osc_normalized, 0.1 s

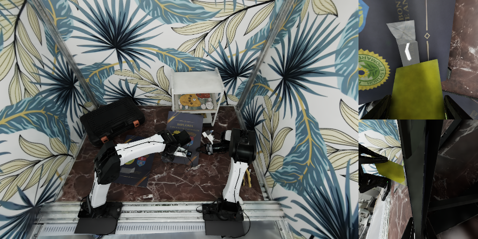R 323 -197 59, 0 96 -29, 54 -25 -81, 14. L 289 -26 109, 38 6 -92, -91 22 -36, 69. Camera -116 -67 895, 63 -1 -78, 2 -100 3

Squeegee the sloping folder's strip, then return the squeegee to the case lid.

[-0.002, 0.001, 0.001, 0.000, 0.000, 0.000, 1.00, 0.002, 0.014, 0.002, 0.002, -0.003, 0.009, -0.16]
